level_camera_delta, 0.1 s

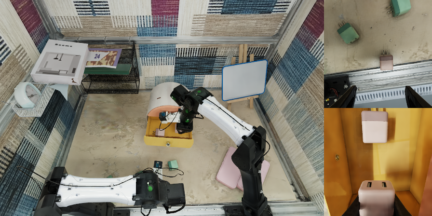R 89 713 459, -17 98 8, 10 -6 99, 41. L -21 744 176, 5 96 27, 99 -2 -13, 72. Camera 885, 0 77 63, 100 0 0

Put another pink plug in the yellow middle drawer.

R496493500503499506489 L520532493501493499501
